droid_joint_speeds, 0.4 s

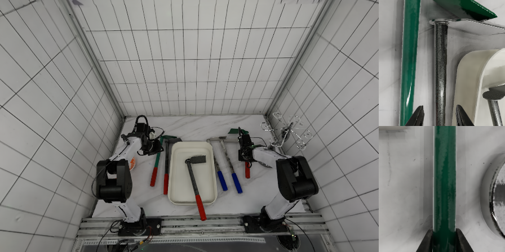R joints 10 98 53 -26 20 16, 353 -302 30, 36 -29 -88, -21 -95 23, 22. L joints -1 100 72 -45 22 -10, 375 236 96, 27 -38 -88, 4 -91 41, 34. Camera -106 59 896, 64 -1 -77, -2 -100 -1

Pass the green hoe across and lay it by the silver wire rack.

[0.00, 0.02, -0.05, 0.04, 0.00, 0.00, 1.00, 0.00, 0.00, 0.00, 0.00, 0.00, 0.00, 0.63]
